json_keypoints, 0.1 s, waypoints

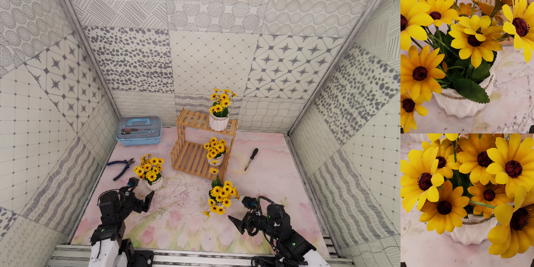R 185 -135 101, 55 69 -46, 78 -62 -1, 93. L 246 289 105, 84 -27 -47, -31 -95 0, 93. Camera -59 39 857, 67 0 -75, 4 -100 3
{"right": {"points": [118.7, -218.7, 156.8, 140.7, -100.2, 101.5, 229.0, -170.7, 100.9]}, "left": {"points": [145.6, 321.2, 161.5, 229.1, 234.7, 105.3, 263.8, 342.7, 105.2]}}

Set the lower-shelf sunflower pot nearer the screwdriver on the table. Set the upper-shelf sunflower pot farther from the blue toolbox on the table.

{"right": {"points": [126.1, -229.9, 206.8, 147.5, -110.9, 151.7, 236.8, -182.0, 151.1]}, "left": {"points": [131.3, 277.2, 154.5, 216.0, 190.9, 99.4, 249.6, 300.0, 98.5]}}
